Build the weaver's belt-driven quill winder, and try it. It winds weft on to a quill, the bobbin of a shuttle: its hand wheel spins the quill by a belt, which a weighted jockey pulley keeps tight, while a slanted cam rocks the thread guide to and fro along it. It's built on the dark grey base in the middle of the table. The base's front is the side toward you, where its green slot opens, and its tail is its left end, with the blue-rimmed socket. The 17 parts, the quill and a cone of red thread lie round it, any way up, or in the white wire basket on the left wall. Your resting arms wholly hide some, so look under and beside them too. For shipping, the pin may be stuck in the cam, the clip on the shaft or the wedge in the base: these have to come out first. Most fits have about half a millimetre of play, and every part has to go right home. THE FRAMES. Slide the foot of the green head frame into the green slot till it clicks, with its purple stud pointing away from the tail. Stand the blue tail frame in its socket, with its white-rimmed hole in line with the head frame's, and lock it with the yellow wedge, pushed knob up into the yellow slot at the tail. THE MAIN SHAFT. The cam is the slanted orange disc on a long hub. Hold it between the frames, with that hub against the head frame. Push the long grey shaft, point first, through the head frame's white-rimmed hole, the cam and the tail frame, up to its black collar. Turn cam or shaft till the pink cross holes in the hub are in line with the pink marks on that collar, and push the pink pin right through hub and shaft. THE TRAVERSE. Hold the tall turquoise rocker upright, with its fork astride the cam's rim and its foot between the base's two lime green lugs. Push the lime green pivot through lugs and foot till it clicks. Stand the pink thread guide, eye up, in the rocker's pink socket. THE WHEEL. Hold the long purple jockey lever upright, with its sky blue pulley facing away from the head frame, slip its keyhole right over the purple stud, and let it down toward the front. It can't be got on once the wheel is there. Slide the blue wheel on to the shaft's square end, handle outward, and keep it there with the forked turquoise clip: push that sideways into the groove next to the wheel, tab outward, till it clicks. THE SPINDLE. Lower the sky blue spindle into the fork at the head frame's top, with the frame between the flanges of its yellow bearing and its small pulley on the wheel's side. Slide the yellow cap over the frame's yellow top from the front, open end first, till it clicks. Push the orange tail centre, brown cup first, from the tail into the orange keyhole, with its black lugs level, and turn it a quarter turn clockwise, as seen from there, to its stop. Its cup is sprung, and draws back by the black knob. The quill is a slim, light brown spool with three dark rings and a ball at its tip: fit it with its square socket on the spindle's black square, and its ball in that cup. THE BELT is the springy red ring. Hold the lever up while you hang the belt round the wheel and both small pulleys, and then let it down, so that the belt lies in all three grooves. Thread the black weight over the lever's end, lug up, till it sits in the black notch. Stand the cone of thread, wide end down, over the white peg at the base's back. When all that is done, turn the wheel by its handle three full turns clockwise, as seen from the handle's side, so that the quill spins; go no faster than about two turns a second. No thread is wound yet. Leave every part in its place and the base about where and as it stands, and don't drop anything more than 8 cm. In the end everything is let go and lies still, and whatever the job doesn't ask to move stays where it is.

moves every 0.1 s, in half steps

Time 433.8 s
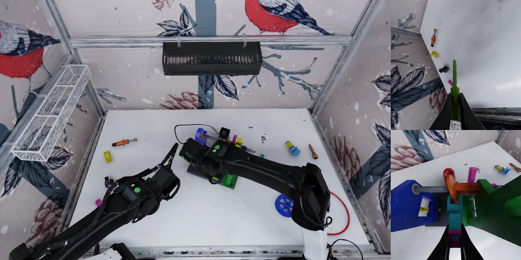C550 R523674366525570567592505461016 L450676332460572557558568455014

R498518497 L484484502536528553500
R499518498 L502486509537526545500
R500516500 L515490513538526536500
R500510500 L539498521539520521500
R500504500 L554504527538516506500
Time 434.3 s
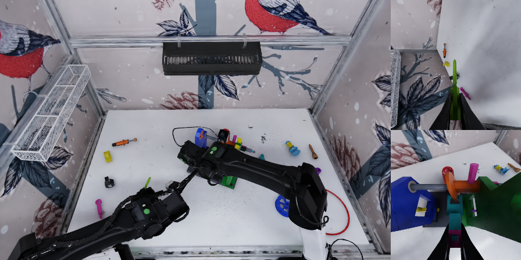C550 R523676366527569567592503460016 L455679333461552576532585458014

L569512530534510492500
L577516532531506481500
L587524531528504471500
L593530529526504462500
L604540526525504453500
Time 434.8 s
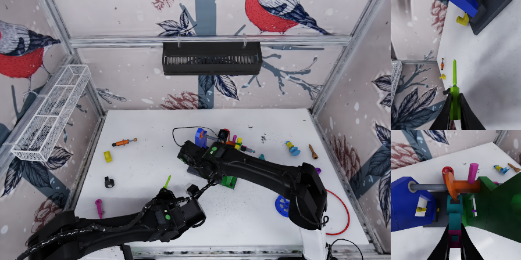C550 R523676366527569567592503460016 L471688338473547584538586465014

L614544523524504446500
L621552520521506439500
L625556515517506434500
L623556509515506431500
L624554503512508427500
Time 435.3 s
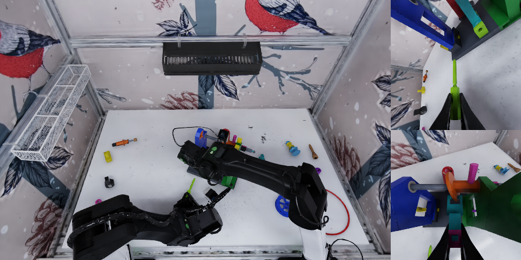C550 R523676366527569567592503460016 L493702340491546589559574468014

L606544500509508433500
L592534498507506437500
L570516506507504450500
L555508513505502461500
L538498524504500472500
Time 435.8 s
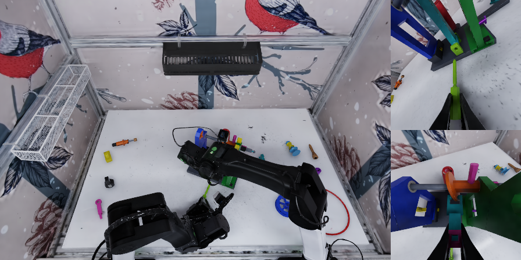C550 R523676366527569567592503460016 L507711340507544590575557466014

L532494528503500480500
L524490525503498488500
L518490517504500492500
L512492509
L506496505
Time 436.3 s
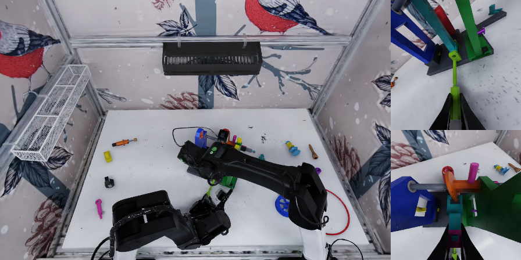C550 R523676366527569567592503460016 L510710343511542590579552466014

L504498505
L501500504
L501498504
L501498504
L501498504
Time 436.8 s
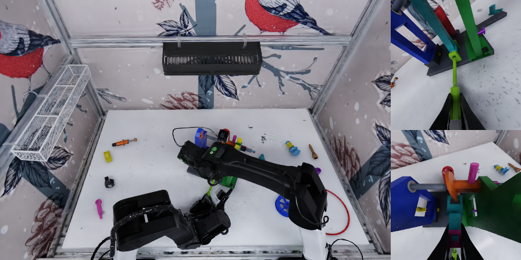C550 R523676366527569567592503460016 L510710343511542590579552467014

hold
hold
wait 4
R499502498 L504498505
R497504500 L507498510499498498500
R499504498 L506498508
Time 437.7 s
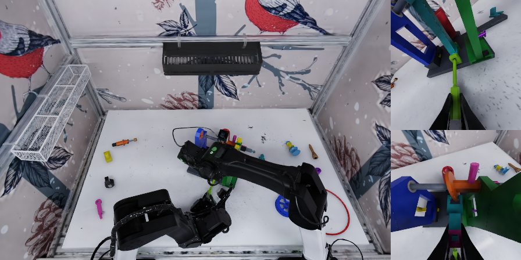C550 R523676366527569567592503460016 L512709345510541590580551467014

R499504498 L505500509
R499504498 L503500510499500498500
L502500509
L502500506
hold
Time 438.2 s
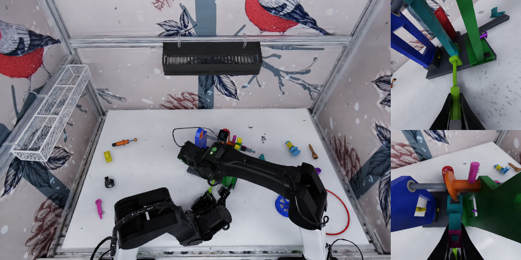C550 R523676366527569567592503460016 L512709346510542590580550467014

hold
hold
L504498505
L505496509
L508496514
L507496515
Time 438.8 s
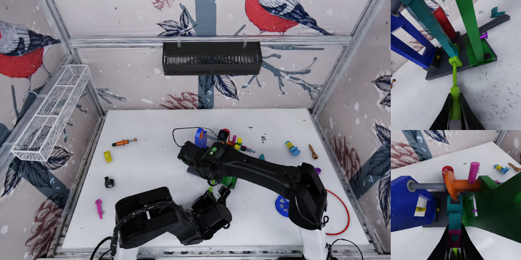C550 R523676366527569567592503460016 L512709347510542590580551467014

L507496512
L505496509
L502496503
L502496503
L502496503
L502496503
L502496503
L502496503
L501496502
hold
